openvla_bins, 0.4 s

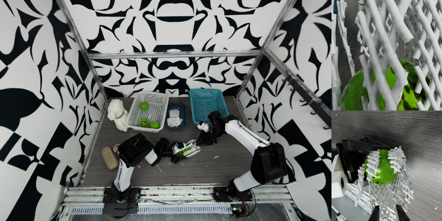R 200 201 837, -54 61 58, 83 27 49, 21. L 121 275 912, 93 11 35, 15 77 -62, 67. Camera 907, 0 -63 -78

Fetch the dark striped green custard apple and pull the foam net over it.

128 127 127 128 128 127 59 129 126 127 129 129 128 160
